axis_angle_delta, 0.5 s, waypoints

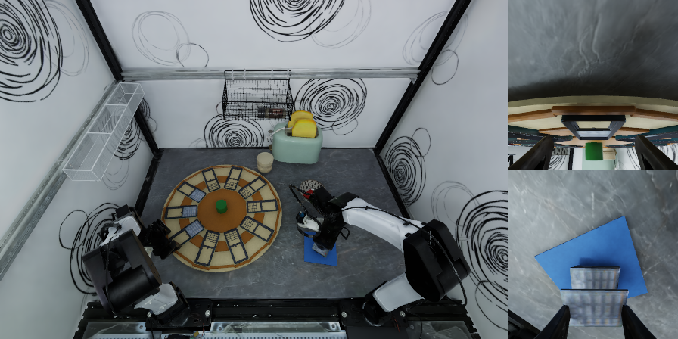R 220 -182 67, 0 0 -100, 84 -54 0, 51. L 232 370 55, 31 -37 -88, 76 65 0, 74. Camera -123 66 885, 64 0 -77, 0 -100 0

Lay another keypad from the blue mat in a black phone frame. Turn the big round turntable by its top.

right position: 0.0 0.0 0.0; rotation: -0.37 0.70 -0.60 0.1; gripper: 4.6
left position: 0.0 -0.1 -1.5; rotation: -0.43 0.87 -0.25 0.3; gripper: 7.5
